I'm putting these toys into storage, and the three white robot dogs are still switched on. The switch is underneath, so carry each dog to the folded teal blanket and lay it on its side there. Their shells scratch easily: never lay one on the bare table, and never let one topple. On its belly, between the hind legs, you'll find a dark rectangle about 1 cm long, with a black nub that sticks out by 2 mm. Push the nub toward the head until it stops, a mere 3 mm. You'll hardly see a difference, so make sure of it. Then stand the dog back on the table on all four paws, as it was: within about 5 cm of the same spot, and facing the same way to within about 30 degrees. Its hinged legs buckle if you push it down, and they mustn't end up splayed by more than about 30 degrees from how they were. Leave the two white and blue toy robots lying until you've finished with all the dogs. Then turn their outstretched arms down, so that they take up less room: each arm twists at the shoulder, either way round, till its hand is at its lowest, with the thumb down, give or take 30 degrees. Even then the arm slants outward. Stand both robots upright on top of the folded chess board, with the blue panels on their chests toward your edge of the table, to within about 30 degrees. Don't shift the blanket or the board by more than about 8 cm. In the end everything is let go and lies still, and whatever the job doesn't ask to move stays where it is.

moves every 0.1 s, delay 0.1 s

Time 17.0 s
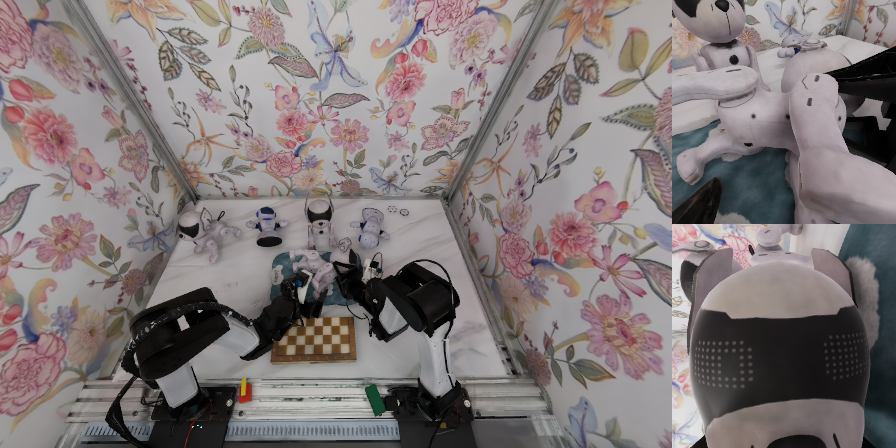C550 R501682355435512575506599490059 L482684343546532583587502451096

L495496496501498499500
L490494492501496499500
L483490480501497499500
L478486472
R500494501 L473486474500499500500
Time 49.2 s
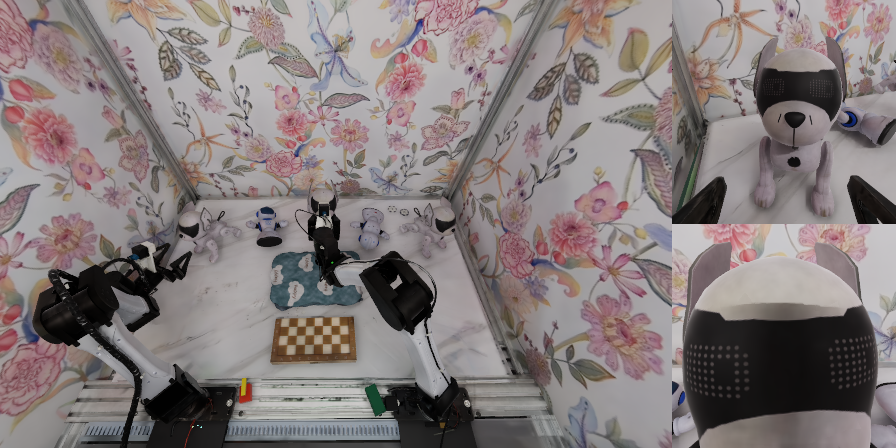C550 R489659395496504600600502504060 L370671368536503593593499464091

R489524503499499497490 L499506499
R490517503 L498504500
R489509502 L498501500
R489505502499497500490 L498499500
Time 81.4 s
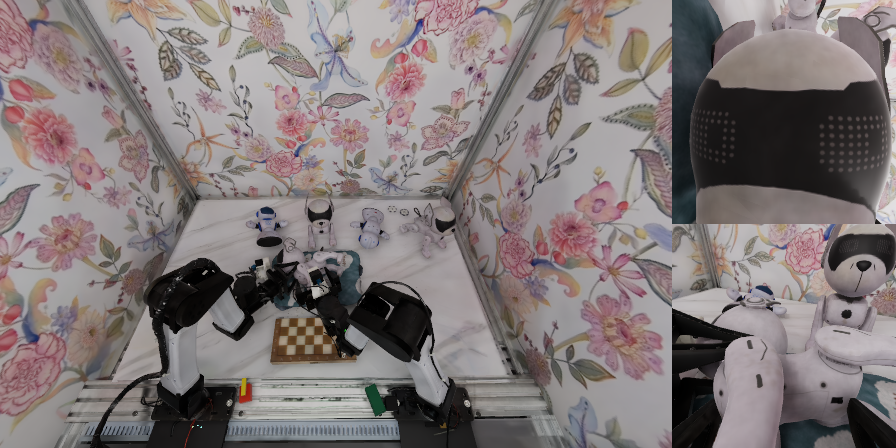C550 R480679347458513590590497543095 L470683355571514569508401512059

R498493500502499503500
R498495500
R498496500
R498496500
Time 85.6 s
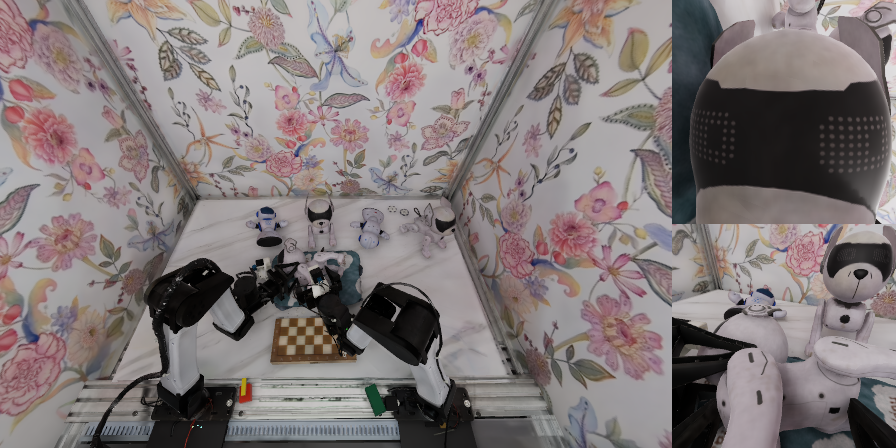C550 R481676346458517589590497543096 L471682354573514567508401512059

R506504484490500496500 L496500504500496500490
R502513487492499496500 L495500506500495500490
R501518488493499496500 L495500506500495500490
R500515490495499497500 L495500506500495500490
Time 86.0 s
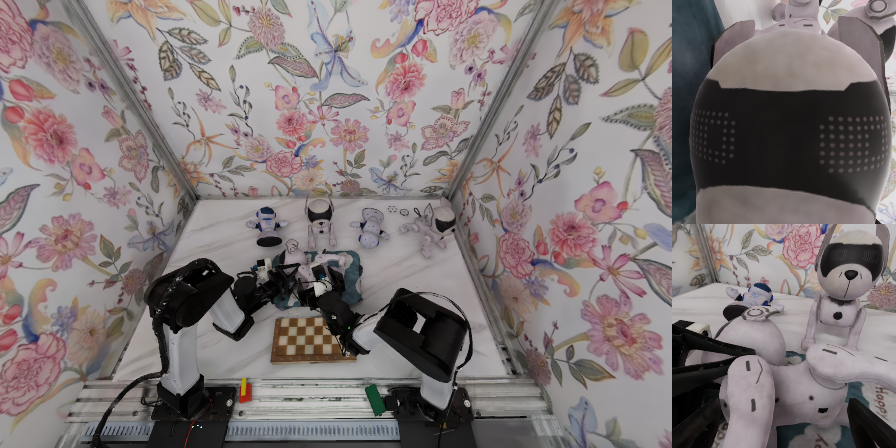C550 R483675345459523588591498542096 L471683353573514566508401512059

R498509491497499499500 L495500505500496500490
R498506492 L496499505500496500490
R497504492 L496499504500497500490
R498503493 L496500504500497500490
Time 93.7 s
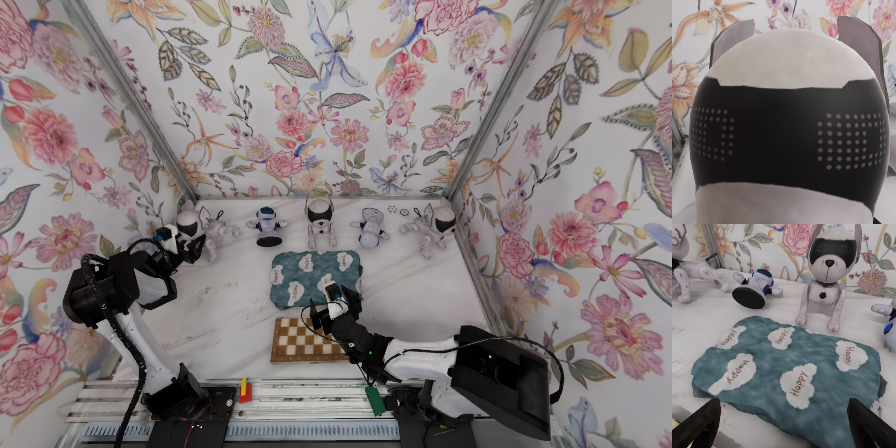C550 R493669326459529586590498543096 L379672385537501593593501463067

L501512498498501498520
L500512491497502498516
L500519482494503496500
L495522469492503494500
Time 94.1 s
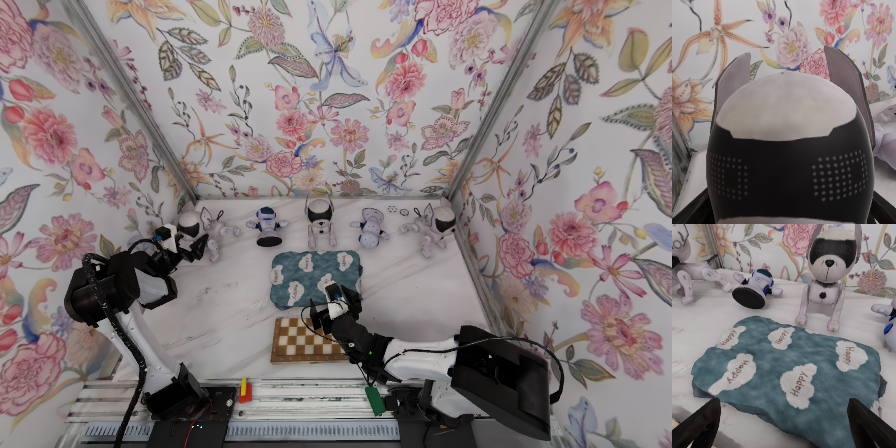C550 R493669326459529586590498543096 L379669385538497592592507462089

L489523458491502494500
L485519455490498492500
L484512456491494491500
L499506465487488487500
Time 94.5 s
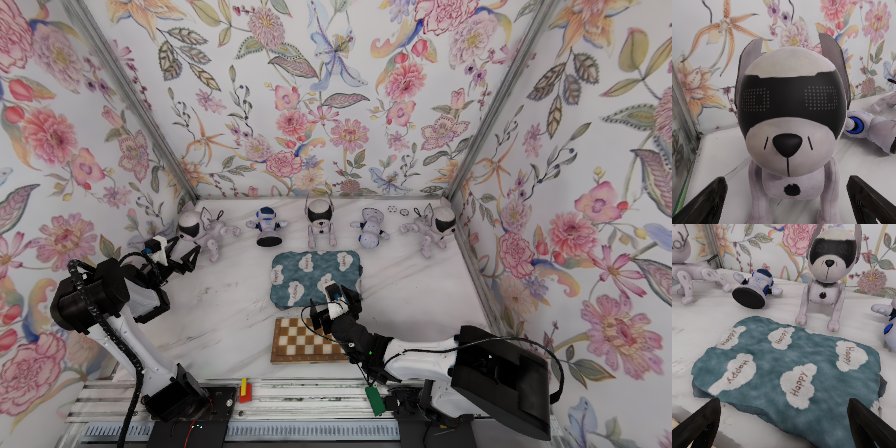C550 R493669326459529586590498543096 L373672374536500593593504464090

L513506472483482482500
L531506486477482480500
L542510497473483478500
L545519505469486480500
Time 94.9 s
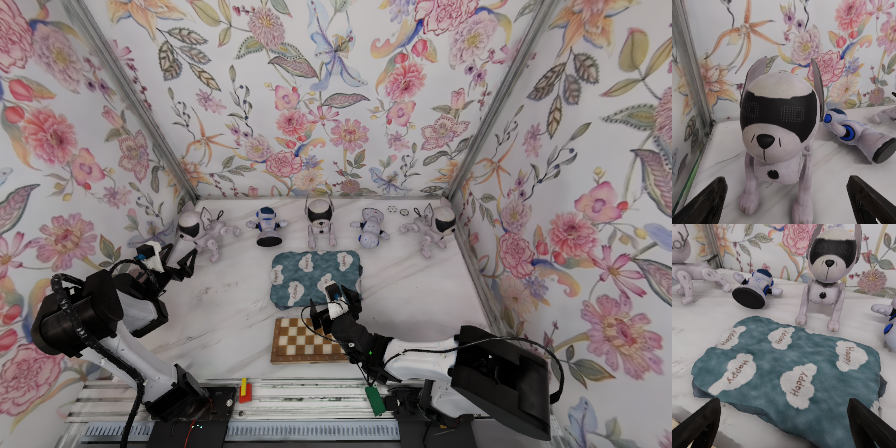C550 R493669326459529586590498543096 L382662367524503597597494477090

L542531506465487481500
L537542509461487485500
L536546512459487489500
L536543519459487495500
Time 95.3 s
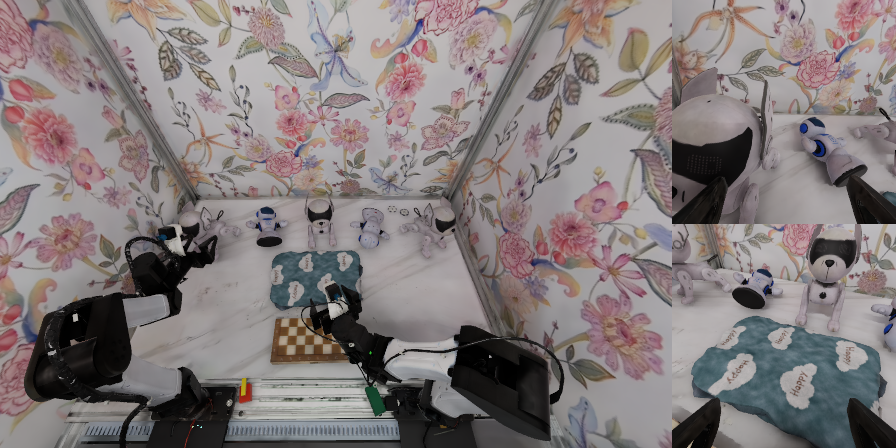C550 R493669326459529586590498543096 L398658373520519596597481484090

L536542522458487499500
L533543525458486504500
L529548527458486508500
L524558527458486512500
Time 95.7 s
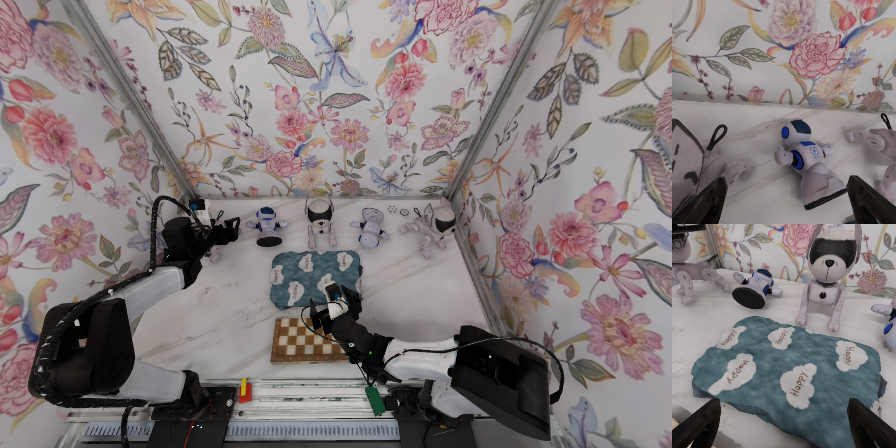C550 R493669326459529586590498543096 L412653386515536592598480492090

L520562524458487515500
L516559520461488517500
L513554517465489518500
L510552512468490518500
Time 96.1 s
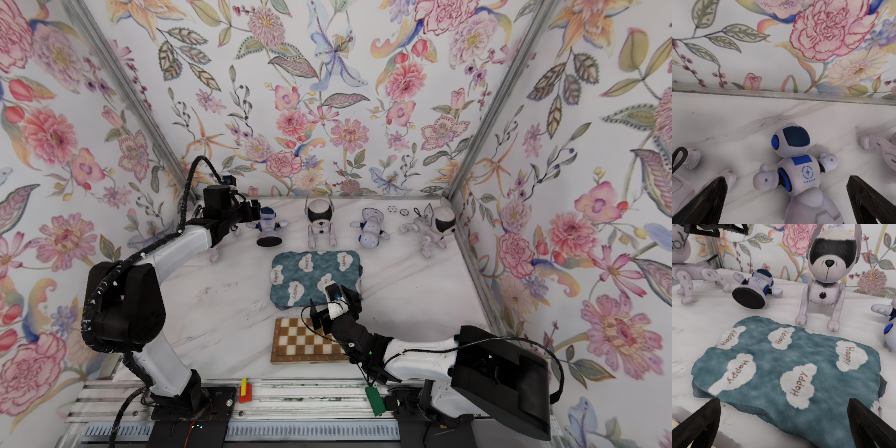C550 R493669326459529586590498543096 L424656405501559581600493504090

L508552510469490518500
L505554507471491517500
L503554505473491517500
L500558499474492516500
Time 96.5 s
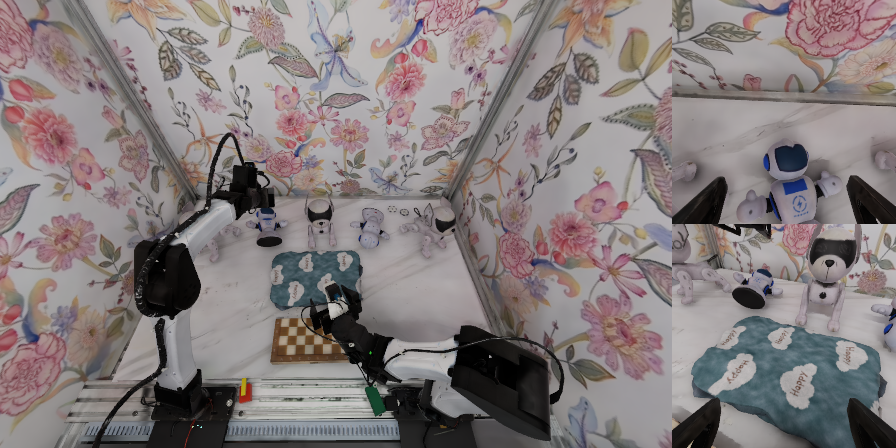C550 R493669326459529586590498543096 L430659417488568573599506510090

L499558498475493514500
L498556491477495511500
L496553487479496509500
L494548480480497507500
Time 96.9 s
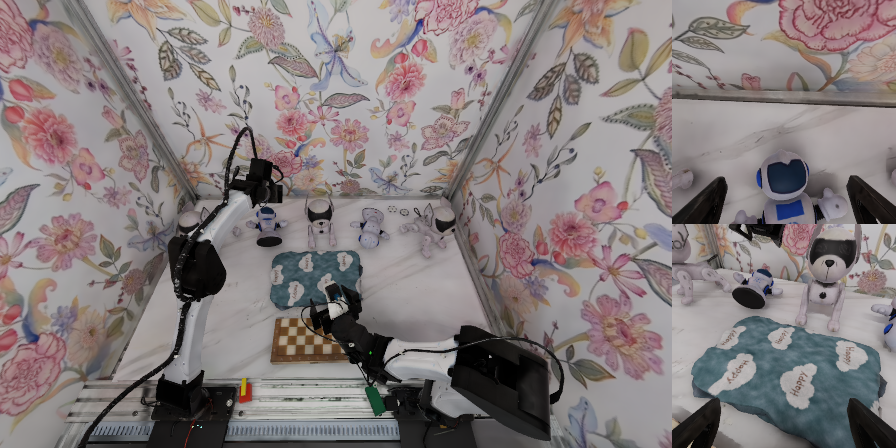C550 R493669326459529586590498543096 L432664422481572566598515512090

L494541480483497506500
L495538480485497505500
L495537482486497505500
L496537483487498505500
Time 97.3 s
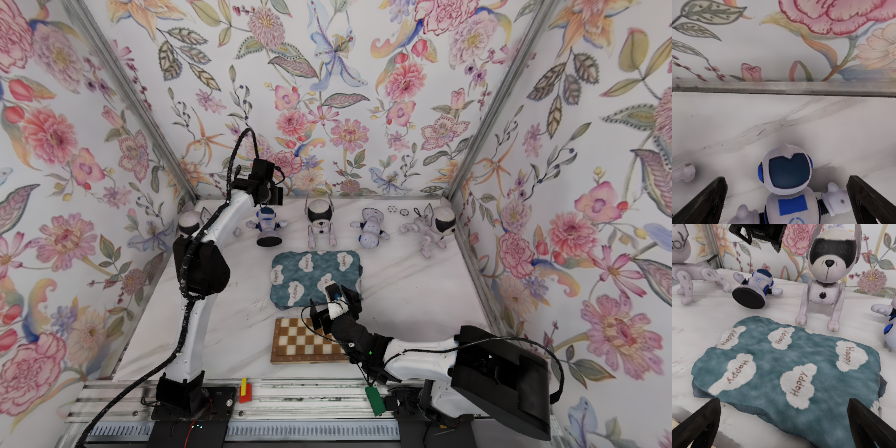C550 R493669326459529586590498543096 L432665421480574564598516512090

L496536484487498505500
L497534485488498504500
L497528487490499503500
L497516491493499502500
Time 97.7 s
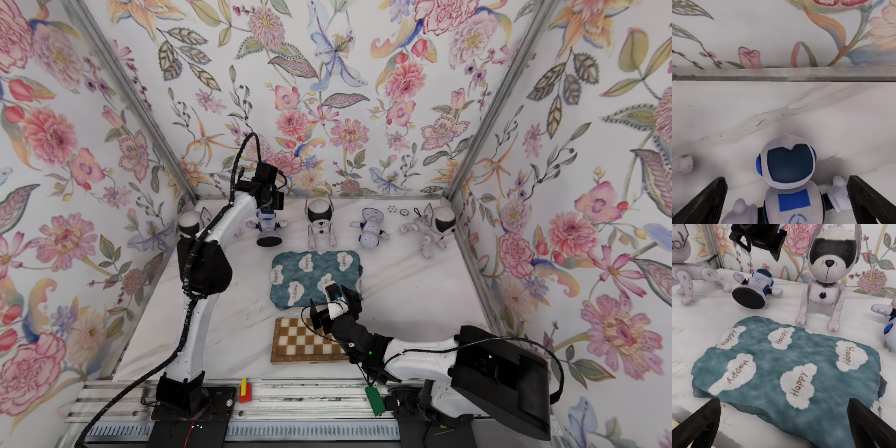C550 R493669326459529586590498543096 L432673419477579557597520512090

L497504494497499501500
L498500498
hold
L500498501
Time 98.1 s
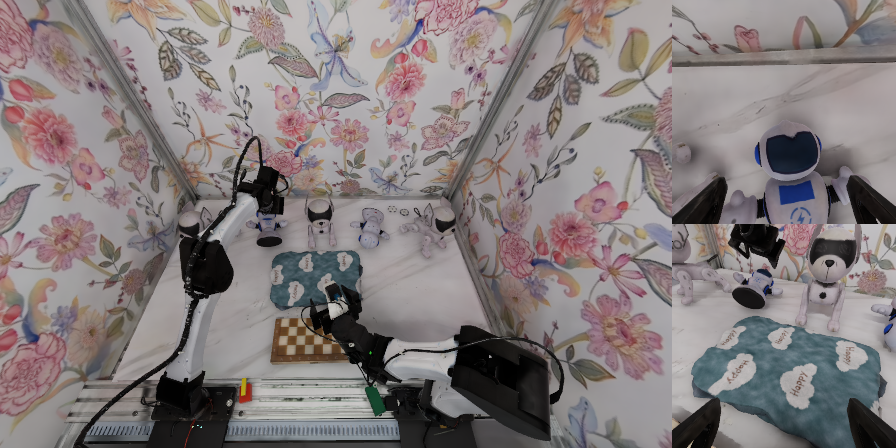C550 R493669326459529586590498543096 L431675417475580554597522512090

L500498501
L500498501
L500498501
L500498501
L500498501
L500498501
L500498501
L500498501
L500498501
hold
L500498501
hold
L500502501501500499505
L500506502500499498505
L498515504
L497522506
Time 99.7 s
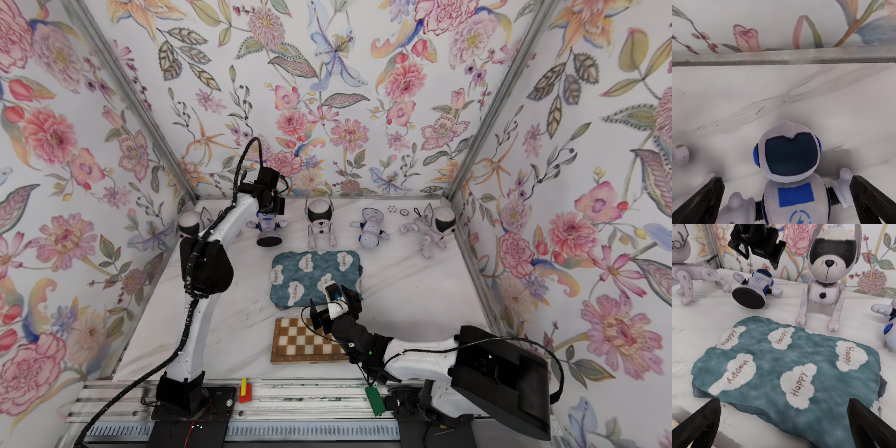C550 R493669326459529586590498543096 L431675417475580554597521513094

L497530508
L496536507
L495536507497500499500
L494529506497500499500
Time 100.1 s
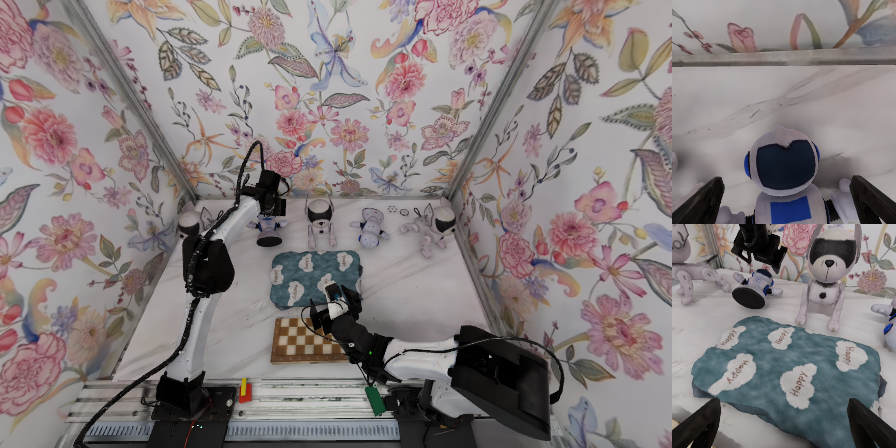C550 R493669326459529586590498543096 L431680419476580555597521513094

L494523506
L495517506
L496513507
L496511508
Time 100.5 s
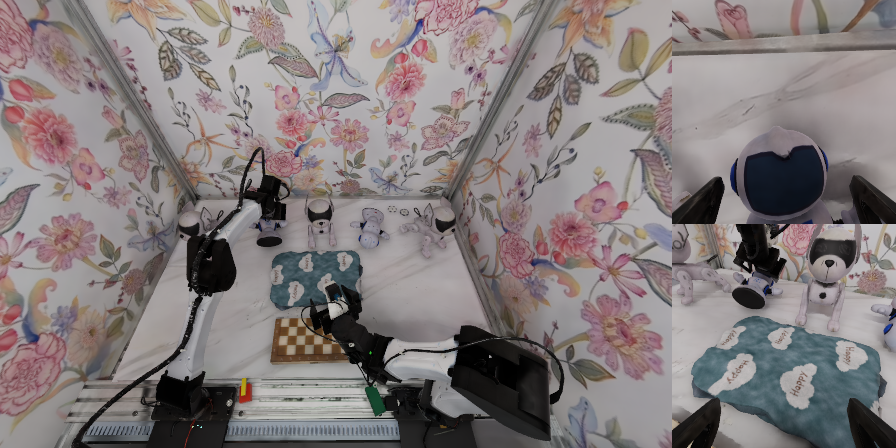C550 R493669326459529586590498543096 L430687420475581553597521513094

L496511507
L496512507
L495512507
L496511505
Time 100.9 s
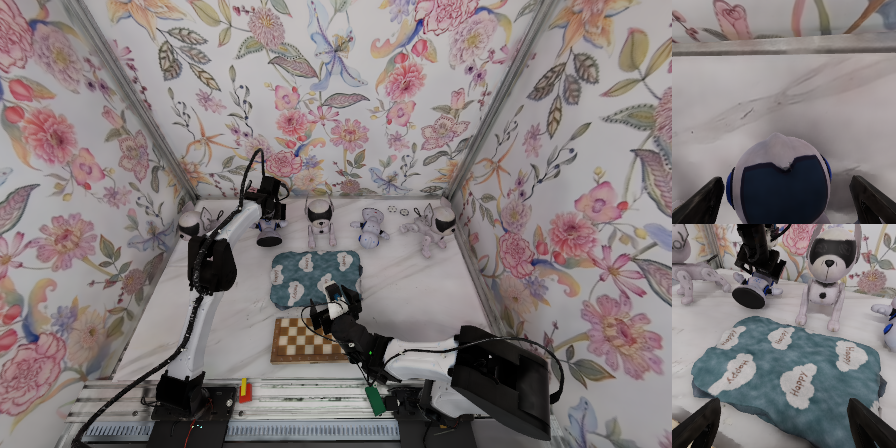C550 R493669326459529586590498543096 L429689421475581554597521514094

L497509504
L498506503
L498506503
L498506502
L498507502
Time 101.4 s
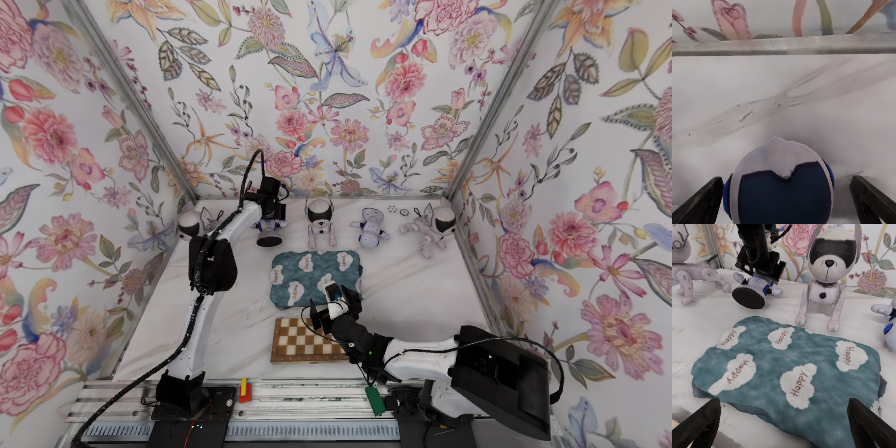C550 R493669326459529586590498543096 L429689422475581554597520514094

L498506502
L498505501
L500501501
L500499500
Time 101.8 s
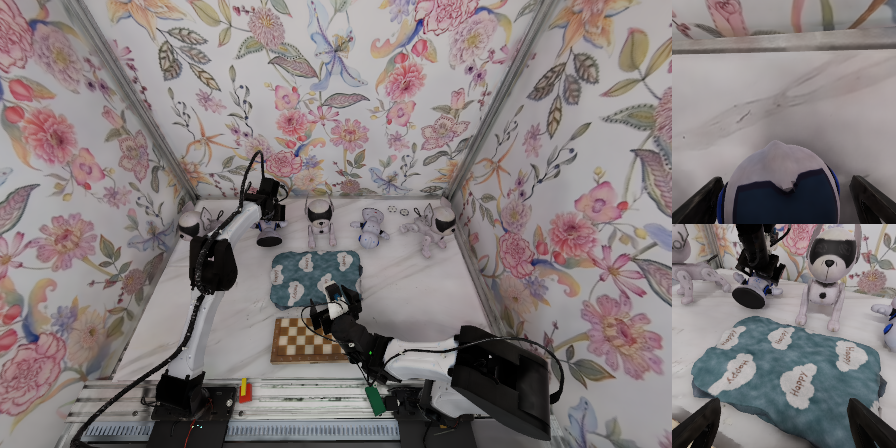C550 R493669326459529586590498543096 L428691422476581553597520513094

hold
hold
hold
L499499499500500500488
L498499499500500500488
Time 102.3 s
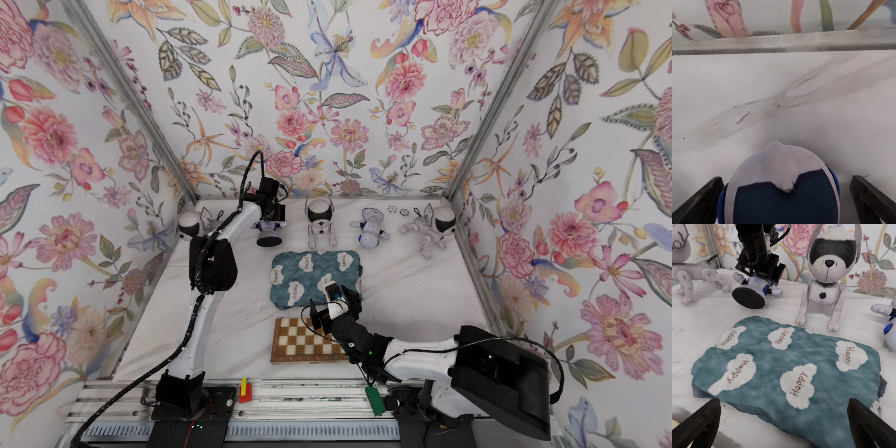C550 R493669326459529586590498543096 L428691422476581553597520512092

L498499499500500500460
L498499499500499500460
L498499498500499500460
L498499498500499500460
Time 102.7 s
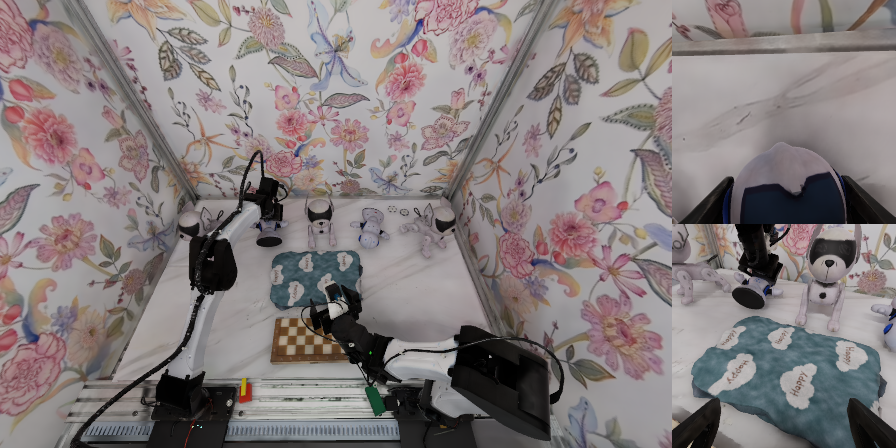C550 R493669326459529586590498543096 L428691423477581554597520512078

L498496497500499500460
L498492495
L498483490499501500490
L498473485
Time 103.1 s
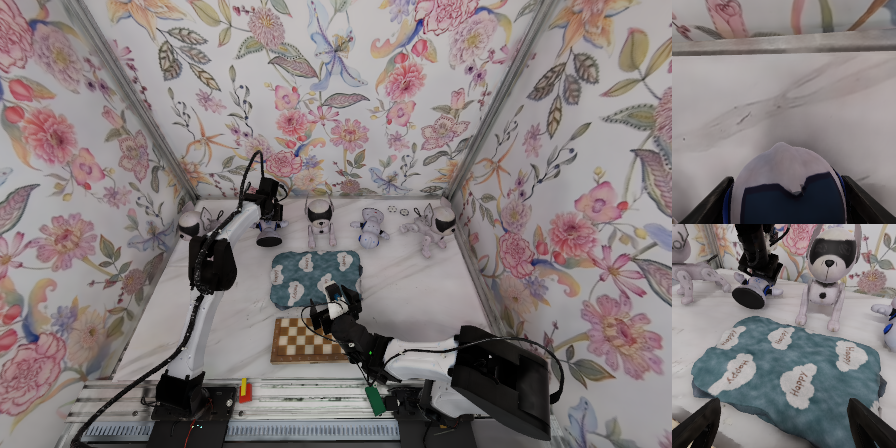C550 R493669326459529586590498543096 L428691422477581554597520512078

L496463477497505500490
L494452472497509499490
L491448466499512498490
L490443466502514498490
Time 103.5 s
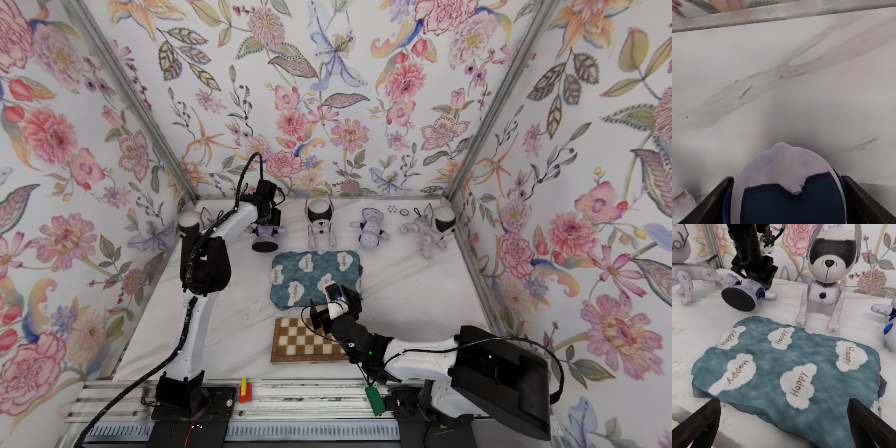C550 R493669326459529586590498543096 L426690412479586546598521504078

L490448465506515498490
L493455467509516497490
L494466464511517497490
L495471462512518497490
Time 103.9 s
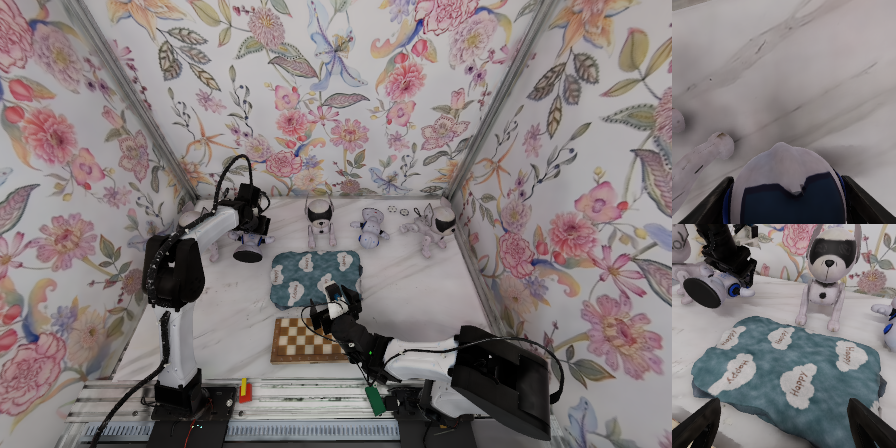C550 R493669326459529586590498543096 L421685397485588545598520493078

L494476464514517498490
L494478467516515498490
L496484481516510498490
L498491492515506497490
